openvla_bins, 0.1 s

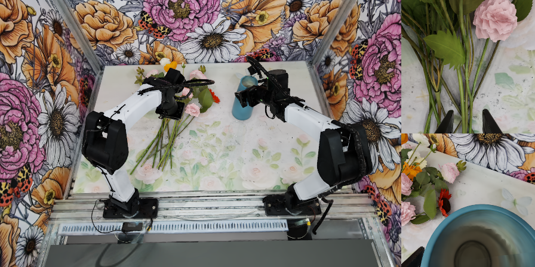R 187 -180 906, -44 -38 82, 85 -47 24, 95. L -108 -73 923, 8 28 96, 96 22 -15, 30. Camera 888, -2 -48 -88

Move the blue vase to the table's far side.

128 129 128 128 128 128 255 128 128 128 128 128 128 80
